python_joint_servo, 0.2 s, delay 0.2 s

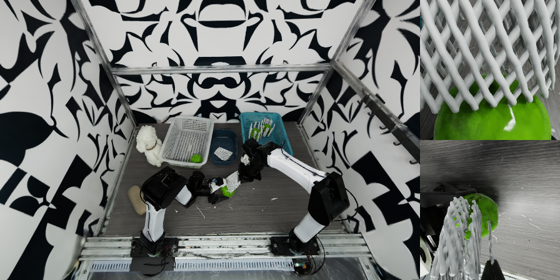R joints 31 96 77 -64 -20 36, 253 -86 125, -8 36 -93, -8 -93 -35, 2. L joints -35 115 31 58 43 19, 245 -16 25, 12 -93 -35, -99 -13 1, 66. Camera -127 63 907, 63 0 -78, -1 -100 0
right.servo_j([0.533, 1.678, 1.344, -1.121, -0.357, 0.624])
right.gripper.move(0.002)
left.servo_j([-0.609, 2.003, 0.539, 1.004, 0.754, 0.326])
left.gripper.move(0.066)

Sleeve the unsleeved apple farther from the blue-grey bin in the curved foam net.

right.servo_j([0.527, 1.672, 1.281, -1.114, -0.425, 1.013])
right.gripper.move(0.000)
left.servo_j([-0.609, 2.003, 0.539, 1.003, 0.754, 0.328])
left.gripper.move(0.059)
